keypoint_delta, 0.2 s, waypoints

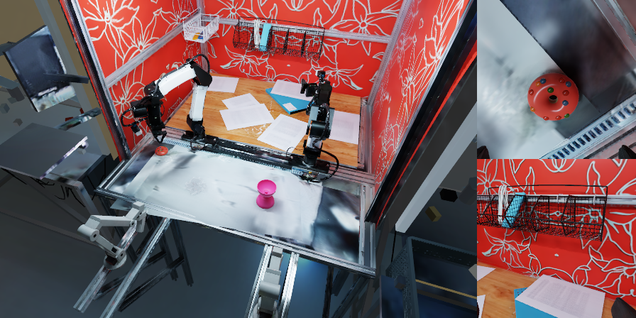R 384 735 1368, -12 -19 97, 99 0 13, 95. L -412 917 1131, -9 100 -3, -50 -2 87, 94. Camera 1031, 0 69 72, 100 0 0

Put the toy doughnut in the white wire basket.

R500500500496500499504500501 L505508502514502511519499504
